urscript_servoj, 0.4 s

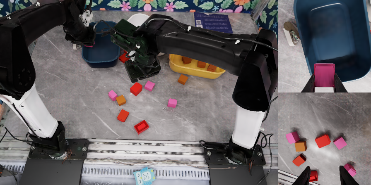R joints 57 111 97 -66 5 32, 235 27 132, 15 9 -98, 42 -91 -2, 51. L joints -9 100 79 -47 -1 -2, 400 243 124, 35 -4 -94, -13 -99 -1, 31. Camera -133 20 693, 48 2 -88, 3 -100 0
servoj([0.9982, 1.9367, 1.6967, -1.1584, 0.0810, 0.5554]) # right
rq_move(119) # right
servoj([-0.1516, 1.7397, 1.3721, -0.8240, -0.0141, -0.0358]) # left
rq_move(172) # left

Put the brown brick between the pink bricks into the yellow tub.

servoj([1.1360, 2.0506, 1.8134, -1.1874, 0.1065, 0.6692]) # right
rq_move(117) # right
servoj([-0.1358, 1.7352, 1.3828, -0.8619, -0.0034, -0.0153]) # left
rq_move(206) # left
